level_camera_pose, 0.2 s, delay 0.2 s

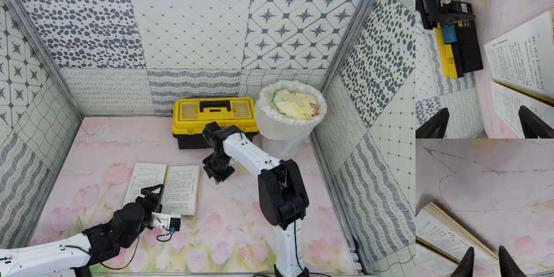R 25 797 456, -16 99 -2, 70 10 -71, 29. L -160 753 360, 36 41 84, -16 91 -37, 81. Camera 884, 0 78 63, 100 0 0
R506699364484599498570510429029 L460688340536541584484591463081

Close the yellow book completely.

R506699364484599498570510429030 L450695339506541591501591459083
